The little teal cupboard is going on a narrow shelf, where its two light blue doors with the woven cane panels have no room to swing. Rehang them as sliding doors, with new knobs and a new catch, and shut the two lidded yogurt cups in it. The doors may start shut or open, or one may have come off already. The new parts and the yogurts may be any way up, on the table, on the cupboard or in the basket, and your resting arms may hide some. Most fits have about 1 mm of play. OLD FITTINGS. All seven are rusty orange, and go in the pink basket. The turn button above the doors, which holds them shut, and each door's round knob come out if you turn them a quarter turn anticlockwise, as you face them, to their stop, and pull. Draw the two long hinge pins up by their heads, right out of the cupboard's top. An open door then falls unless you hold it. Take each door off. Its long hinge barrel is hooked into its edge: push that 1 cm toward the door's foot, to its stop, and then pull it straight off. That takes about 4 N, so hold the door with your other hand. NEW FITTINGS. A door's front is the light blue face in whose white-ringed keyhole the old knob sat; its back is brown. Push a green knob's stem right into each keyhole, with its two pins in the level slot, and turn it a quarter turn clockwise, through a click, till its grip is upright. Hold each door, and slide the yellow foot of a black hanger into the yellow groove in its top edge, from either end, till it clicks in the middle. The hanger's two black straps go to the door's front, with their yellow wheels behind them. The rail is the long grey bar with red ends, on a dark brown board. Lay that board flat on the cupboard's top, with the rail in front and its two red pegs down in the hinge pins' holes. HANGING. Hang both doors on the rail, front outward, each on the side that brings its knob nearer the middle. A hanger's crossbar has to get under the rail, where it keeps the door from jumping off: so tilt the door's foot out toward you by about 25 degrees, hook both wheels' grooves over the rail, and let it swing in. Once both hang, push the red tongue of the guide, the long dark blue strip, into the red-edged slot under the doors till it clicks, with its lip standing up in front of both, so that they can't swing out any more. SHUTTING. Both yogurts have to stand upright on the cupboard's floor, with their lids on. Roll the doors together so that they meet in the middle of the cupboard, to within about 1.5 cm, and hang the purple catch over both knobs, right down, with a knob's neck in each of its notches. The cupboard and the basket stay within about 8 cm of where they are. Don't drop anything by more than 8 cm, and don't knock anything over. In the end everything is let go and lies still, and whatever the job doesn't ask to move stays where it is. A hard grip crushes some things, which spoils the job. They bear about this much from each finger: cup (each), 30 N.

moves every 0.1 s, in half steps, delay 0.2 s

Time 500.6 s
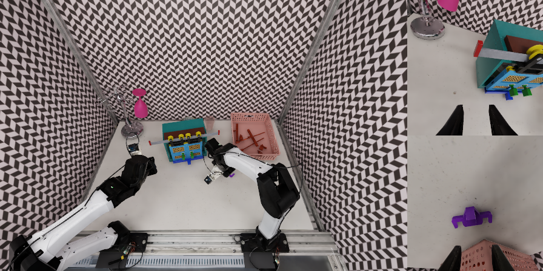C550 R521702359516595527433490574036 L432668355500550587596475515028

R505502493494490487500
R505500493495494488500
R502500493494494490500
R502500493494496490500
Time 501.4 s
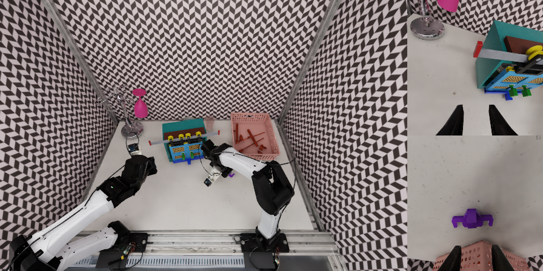C550 R520703358522594526428498569036 L432668356500550587596475515028

hold
hold
hold
hold
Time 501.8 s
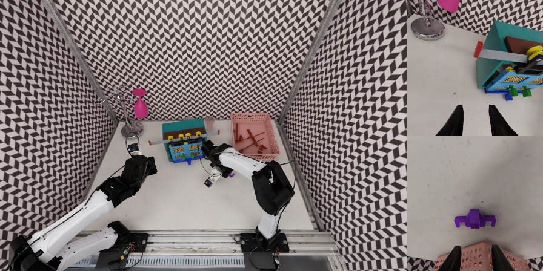C550 R521703358523594525428499569036 L432668356499550587596475515028

R501514504504500499500
R502528509506498498500
R508544512507498496500
R509552511506498495500
R508542509505500496500
R505536512
R505530512
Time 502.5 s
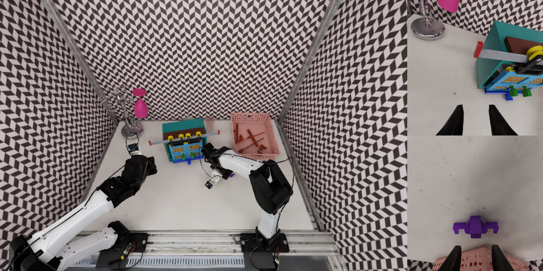C550 R522708358525593527427500568036 L432668356499550587596475515028

R506530510
R507528505
R510526505
R511526504
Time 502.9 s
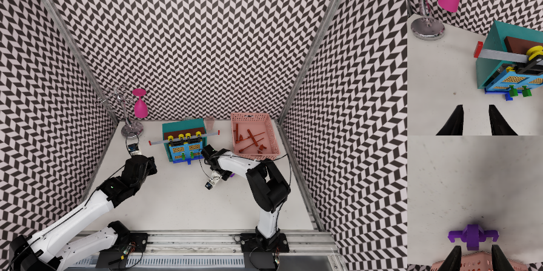C550 R522712359524593529426499568036 L432668356499550587596475515028

R514528504
R513530502499502498500
R513524502
R510518502
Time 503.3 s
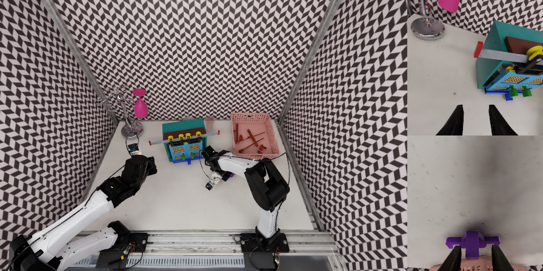C550 R522714360524593529426498567036 L432668356499550587596475515028

R508514501
R510512499
R510512499
R509512498
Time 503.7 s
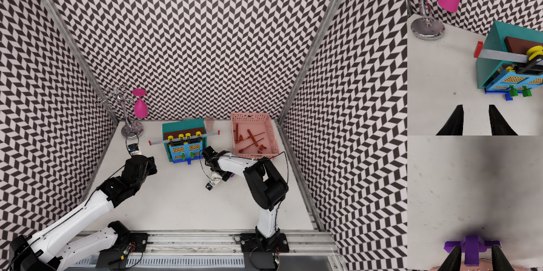C550 R522715360524593529426498567036 L432668356499550587596475515028

R509510498
R504506499
hold
hold
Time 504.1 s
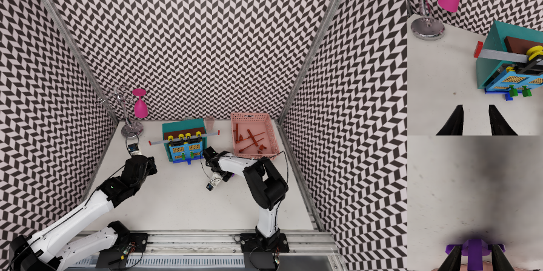C550 R523717360525593528426499568036 L432668356499550587596475515028

hold
hold
hold
R502500499500500500464
R502500499499500498464
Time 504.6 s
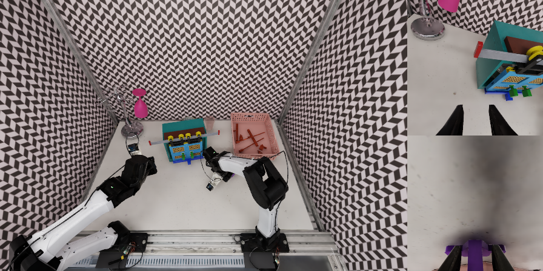C550 R523717360525593528427499568036 L432668356499550587596475515028

R500500497499500498485
R499504496497500500488
R499504496497500500488
R499504496497500500488
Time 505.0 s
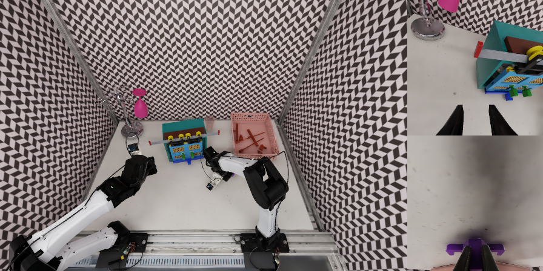C550 R523716361525592530427498568013 L432668356499550587596475515028

R499504496
R499504496
R499504496
R499504496
R499502496
R499502496
R499502496
R500502497
R500502497
R500502497
R500502497
R500502497
R500502497
R503476492496500498490 L477502498498500491500
R507452486495500497490 L456504498497500481500
R499432490497504503490 L431502496499494474500
R487414503506508510490 L430496494501492473500
